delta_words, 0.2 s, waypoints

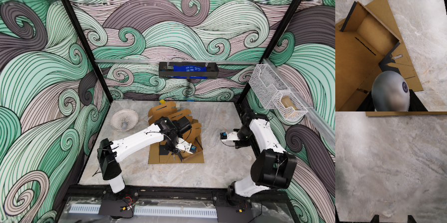R 400 741 383, 0 100 -1, 4 1 100, 39. L 40 692 342, 19 97 14, -39 20 -90, 42. Camera 882, -1 76 65, 100 1 0

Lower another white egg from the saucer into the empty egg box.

R right 0 tipaway 0 open 1 L right 43 down 29 away 19 tipaway 1 cw 18 tipleft 3 close 7
